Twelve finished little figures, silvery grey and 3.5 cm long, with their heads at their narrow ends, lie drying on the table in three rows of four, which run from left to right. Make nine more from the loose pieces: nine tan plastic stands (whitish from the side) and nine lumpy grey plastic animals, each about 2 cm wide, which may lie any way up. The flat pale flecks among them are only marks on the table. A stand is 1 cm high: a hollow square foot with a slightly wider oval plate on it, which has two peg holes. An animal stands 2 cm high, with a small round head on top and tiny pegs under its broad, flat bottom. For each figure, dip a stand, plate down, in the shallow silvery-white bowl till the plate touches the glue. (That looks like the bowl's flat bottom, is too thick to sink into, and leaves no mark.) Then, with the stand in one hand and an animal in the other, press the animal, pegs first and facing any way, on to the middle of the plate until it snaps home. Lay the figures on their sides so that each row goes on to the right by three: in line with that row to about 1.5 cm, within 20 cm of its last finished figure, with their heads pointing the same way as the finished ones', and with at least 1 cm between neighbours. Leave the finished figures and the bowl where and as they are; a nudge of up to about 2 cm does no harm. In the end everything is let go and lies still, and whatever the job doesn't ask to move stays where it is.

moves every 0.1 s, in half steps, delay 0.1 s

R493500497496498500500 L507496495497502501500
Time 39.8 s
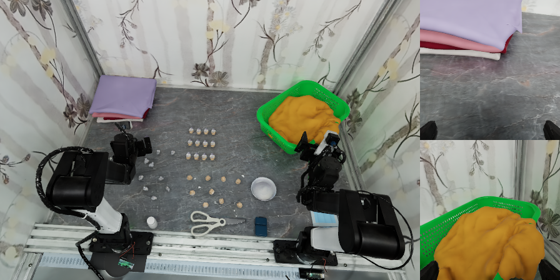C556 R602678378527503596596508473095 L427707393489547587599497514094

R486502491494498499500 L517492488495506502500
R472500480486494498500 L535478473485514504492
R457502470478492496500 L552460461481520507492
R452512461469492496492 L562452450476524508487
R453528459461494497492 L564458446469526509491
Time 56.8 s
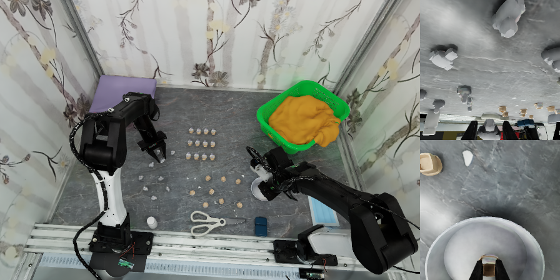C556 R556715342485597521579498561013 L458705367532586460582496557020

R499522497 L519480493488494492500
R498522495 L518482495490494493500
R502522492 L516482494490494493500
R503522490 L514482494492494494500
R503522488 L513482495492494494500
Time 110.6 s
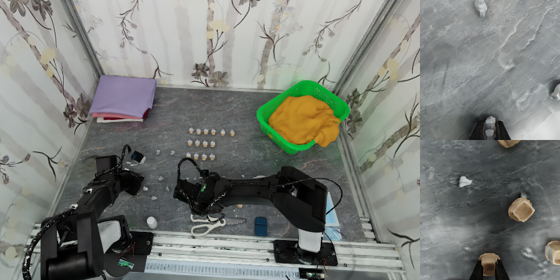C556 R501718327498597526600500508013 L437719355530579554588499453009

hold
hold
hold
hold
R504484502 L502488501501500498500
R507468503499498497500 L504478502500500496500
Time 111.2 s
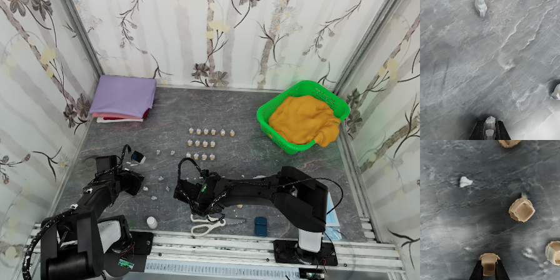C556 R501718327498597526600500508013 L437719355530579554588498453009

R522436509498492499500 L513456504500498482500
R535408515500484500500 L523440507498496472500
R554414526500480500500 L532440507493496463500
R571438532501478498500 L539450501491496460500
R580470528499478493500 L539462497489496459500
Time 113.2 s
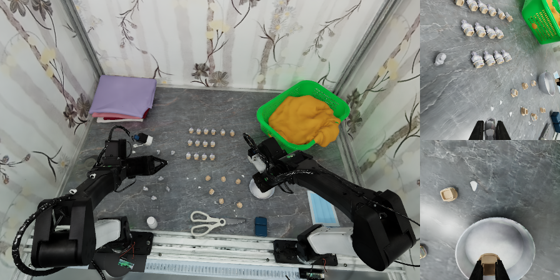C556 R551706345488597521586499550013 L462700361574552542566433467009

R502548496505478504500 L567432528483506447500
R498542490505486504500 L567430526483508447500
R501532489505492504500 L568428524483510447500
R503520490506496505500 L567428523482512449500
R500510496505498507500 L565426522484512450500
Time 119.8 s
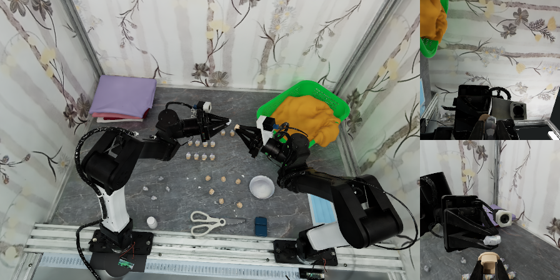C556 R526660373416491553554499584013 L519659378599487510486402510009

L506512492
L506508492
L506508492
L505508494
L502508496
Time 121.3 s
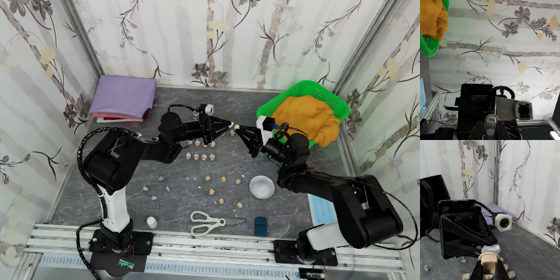C556 R526660373416491553554500584013 L521660376599486510485402510009

L521496488
L523496484
R499498497 L521498484
R498496495 L519498485
R498494495 L516496485
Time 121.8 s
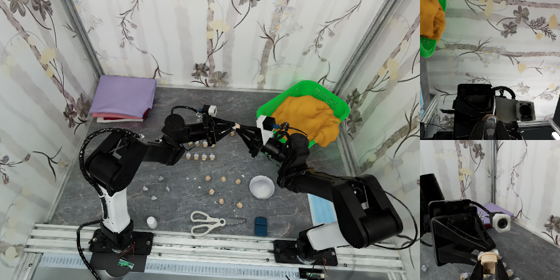C556 R527660374417492555555500583013 L524660375598485511484402508009

R498496495 L511498490
R496496494 L503498493
R496496494 L503498493496506503500
R496496494 L498500495496506503500
R496496494 L495500497496506503500
R496496494 L495500497496506503500
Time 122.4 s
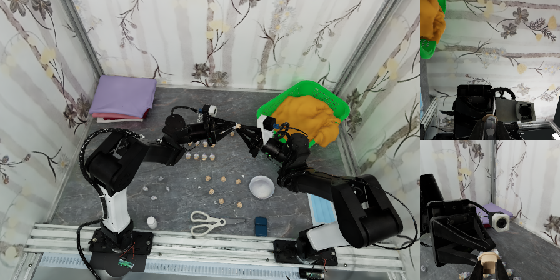C556 R527660374417492555556500583013 L524660375598485512484402508009

R496496494 L495500496496506503500
R497496496 L498502495496506503500
R497496496 L497502496496504503500
R497496496 L499502497496504503500
L499502497496504503500
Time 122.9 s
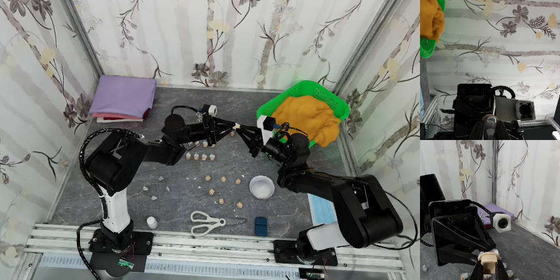C556 R527660373417491555555500584013 L524660375598485511484402507009

L499504497495504502500
L501502498495502502500
hold
hold
L500502500496502503520
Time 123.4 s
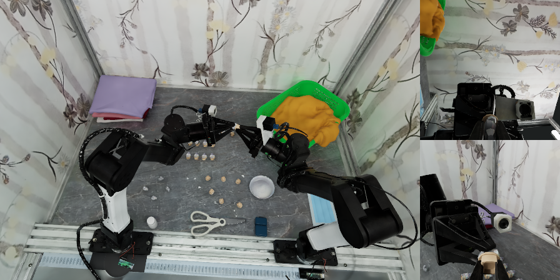C556 R526660373417491554555500584013 L524660374598485510484402508009

L500502500496500503520
L500500500499500502513
R513502511497506501500 L498490499
R512502512497508501500 L498490499
R511502510497506501500 L498490499
R507502508 L499490497
R507502508 L498490499
R507502508 L491492500
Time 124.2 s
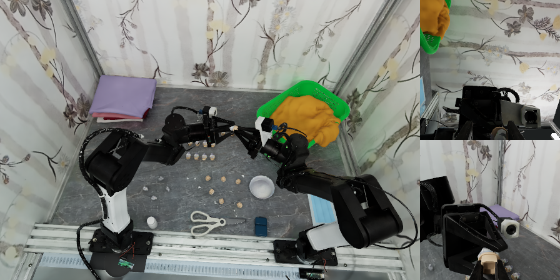C556 R525660371415491551551499586013 L524661374599487510486402511028

R505502507 L484494501
R506502505 L462500501
R503502504 L440508504506500501500
R506506505498504499500 L425520504513500504500
R510510507496506498500 L421528502522502509500
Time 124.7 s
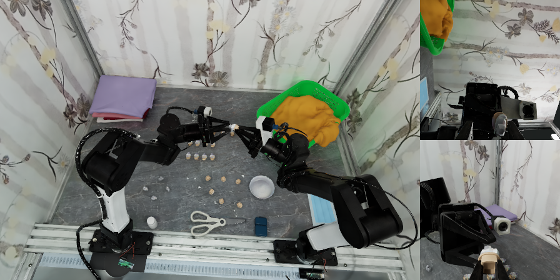C556 R526660372416490553553500585013 L518663376599489511488401512028

R513512506496506498500 L433526496527504509500
R515530516492512494500 L435530493534506512500
R516548523488518492500 L435536493541508516500
R514558527485520490500 L439536493540508517500
R515580538479526488500 L443542495541508520506
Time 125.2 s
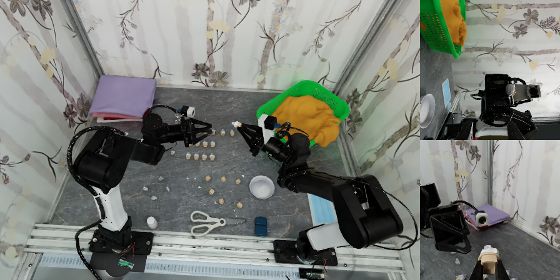C556 R528660375420491559559500581013 L503670378599495511495400498028

R512604548474532485500 L444548493541510524506
R509596537476526486500 L462540491532508520500
R510594538474530485500 L461542492531510519500
R512588539476534486500 L461548492530510521500
R512600548472540484500 L455550496532510522507
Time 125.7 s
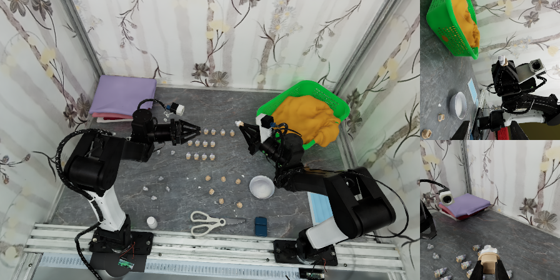C556 R532670383432500573573505568013 L494675379599505509507403476033

R514606553470544483500 L451546501532510520507
R518594555473546482500 L457538501535512519507
R520582556477548484500 L459538498532514520500
R520580554477548487500 L459538493531516519500
R519584552476550486500 L459538489529516518500
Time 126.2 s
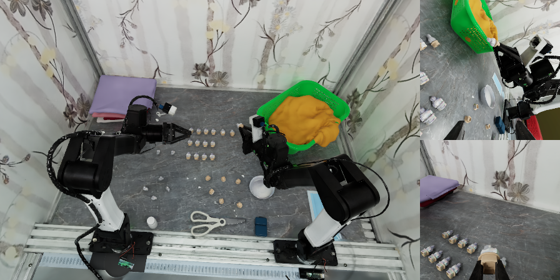C556 R534685393454517587589506545013 L484683382598517509519412456043

R521586548476550486500 L458542486529518518500
R522584546476550486500 L457550484529520518500
R522584542477548487500 L453560486529520523500
R522588537477544489500 L449566486530520526500
R518594531480534490500 L447568486532522526500
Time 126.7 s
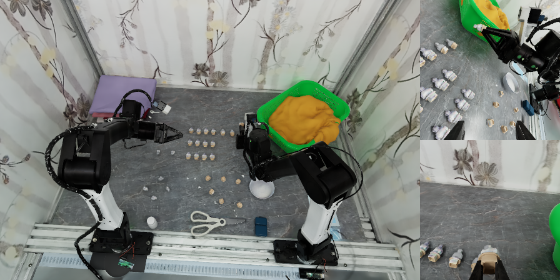C556 R537697403483529594599504516013 L476687383596529507526429434043

R515594525484524492500 L447564486530524526500
R509578513488514492500 L463552484520520519500
R505562507491508496500 L466548483518520518500
R499544506 L468544484516520517500
R496538509 L467542491515518516500
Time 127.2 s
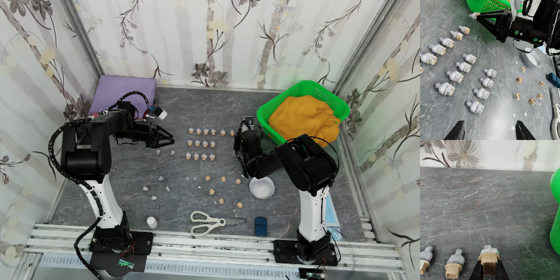C556 R540709407497537593600500503013 L468694383591541504526450417043

R493532505 L473536491506512512500
R494526504 L478534490503512508500
R493516501 L482532491501510507500
R491516500 L481532493501510507500
R491518500 L481530493499508506500
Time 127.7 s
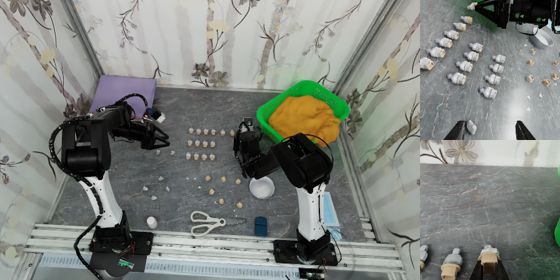C556 R540712408498537593600501502013 L463697383587549503523464409043

R491520500 L481530493499508506500
R494522499 L481530493497508505500
R494520499 L486528493494506504500
R492520498 L491524491491504500500
R492520498 L495520491489502499500
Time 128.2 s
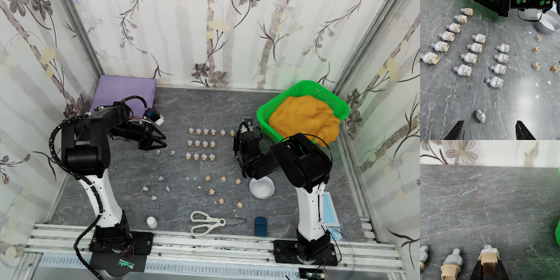C556 R540712408498537593600501502013 L460699384585553502520472406043

R494516499 L496518489486500498500
R498508499 L498518490486500498500
L498516490484500497500
L497514492487498496500
L498506495490498497500
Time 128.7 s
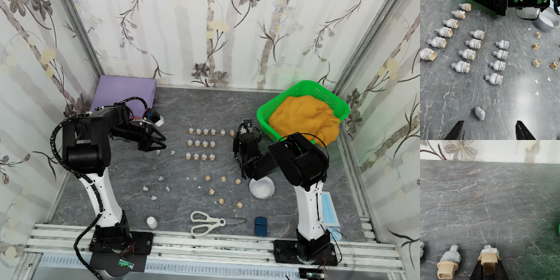C556 R540715408498538593600500502013 L460701383585553500519470406043

hold
L503498499
hold
hold
hold
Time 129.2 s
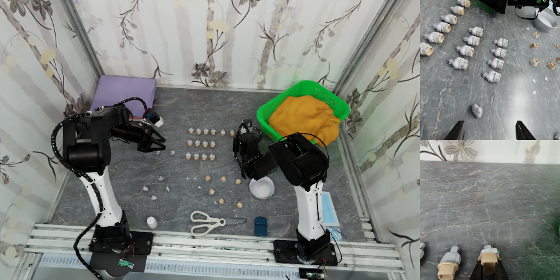C556 R540714408498537593600501502013 L459702383585553499519467408043

R500502500501500498514 L488510503513510506500
R500502500501500498514 L471522504524518514500
R500502500501500498509 L457532506534528521500
L448540502538532527500
R497490496 L446542501537536529500
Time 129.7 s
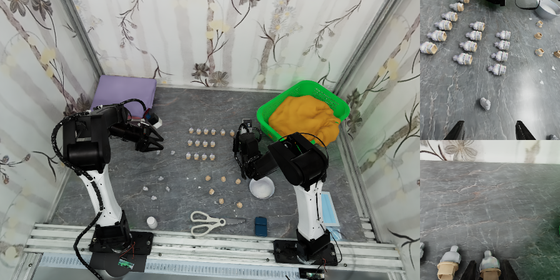C556 R540715408498537593600501502026 L456704384582557499514478403043

R497480492 L448542497537538529500
R487460476493496497500 L457534497528532525500
R480440459487494494500 L465528494522526519500
R467434440480490490500 L478518491514518513500
R461448424471488486500 L486512491506512510500
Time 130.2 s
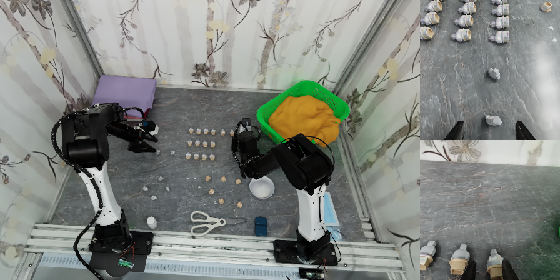C556 R538712407497539592600499503026 L449709385575566497499497400043

R473488427468490484500 L491508491503506508500
R476516422460490481508 L493508492499504506500
R474520421460490481508 L495506493
R471508426464490483505 L494506495
R464496423468488484505 L495504496
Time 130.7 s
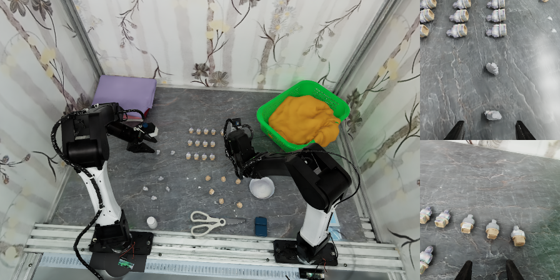C556 R528705394492554584599493515033 L448710385573569496495500400043

R466494419466488483505 L497504496
R475498423468488484500
R475500419465486485500
R475502414461484484500
R480500426466486488500
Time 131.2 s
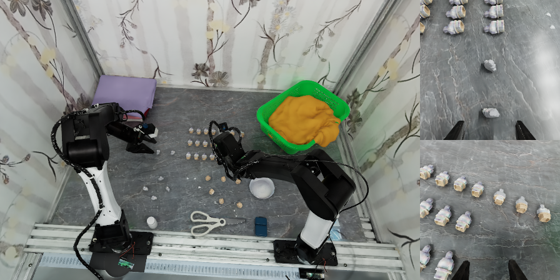C556 R518704382489568573596488526037 L447711384572570495494500400043

R474498421464482487500
R473500414460480487500
R480498426465484490500
R477502420463482489500
R486514418462480486500
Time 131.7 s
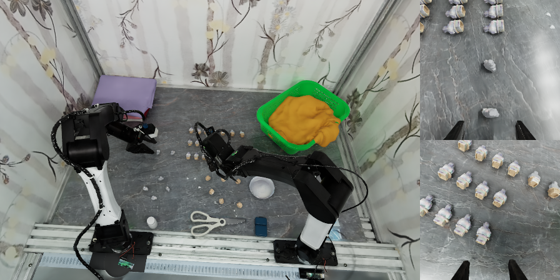C556 R509703372485579559591488539037 L447711384572570495494499400043

R490516424464482487500
R490526429462480486500
R497536437460480485500
R499538442461478484500
R505530449469482485500
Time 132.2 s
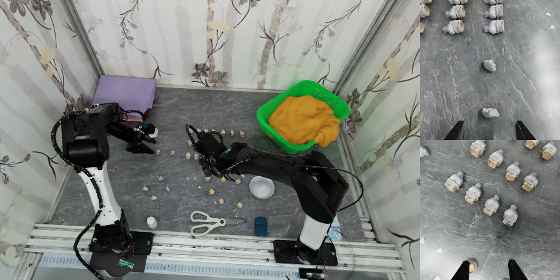C556 R504703364482587547587492548037 L447711384572570495494499400043

R507528452470482488500
R509526458472484489500
R508528460472482489500
R509528462474484490500
R513524464476486490500
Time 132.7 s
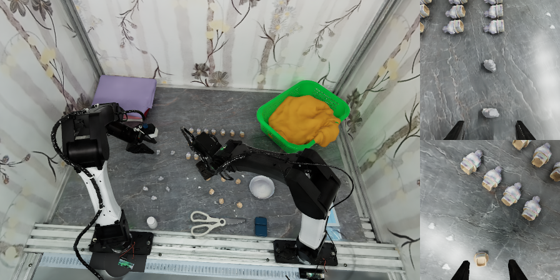C556 R502707360481592533582496558037 L447711384572570495494499400043

R512522466478486491500
R512520466478486491500
R514516471480490490500
R519514474482492491500
R520510476486494491500
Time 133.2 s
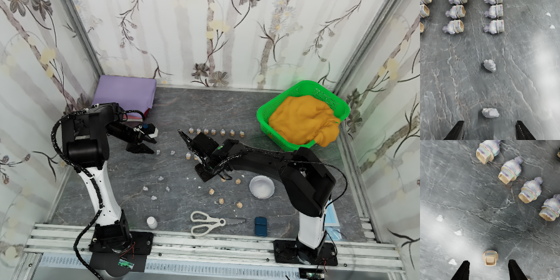C556 R500709357480594526578499563037 L447711384572570495494499400043

R522510477486496491500
R522510477486498491500
R521510479488498492500
R519508483490498493500
R515506487492498494500
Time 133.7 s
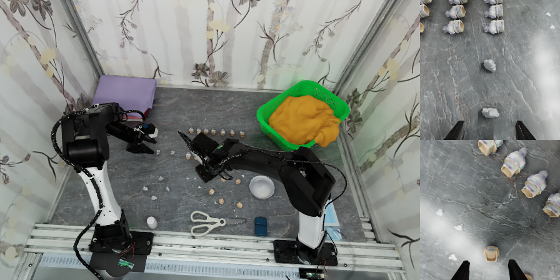C556 R501710356481596523577500564037 L447711384572570495494499400043

R511504492495500496500
R505502494
hold
hold
hold
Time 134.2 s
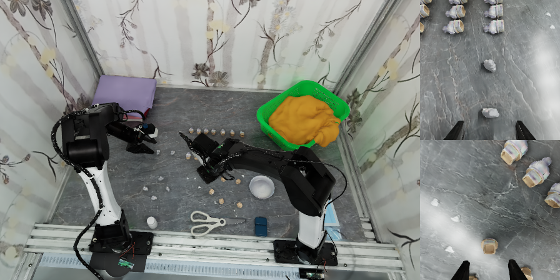C556 R503711355484597520577500564037 L447711384572570495494499400043

R499514502502494501500 L510508498
R498528504502490501500 L517514497500502500500
R498532504502488501500 L519516498
R502538501500492500500 L520524494
R502538501 L519530493
R500532500 L517532493498502499500
R499530502 L514530494
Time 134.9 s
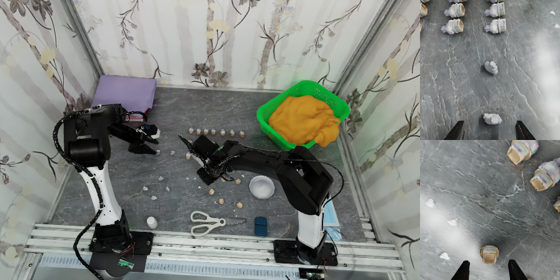C556 R503715355483597520574499568037 L449713385571570495494500400043

R502524501 L512526494
R502518501 L510526494
R504516500 L509526495
R504514500 L510520494
R505514498 L510516494
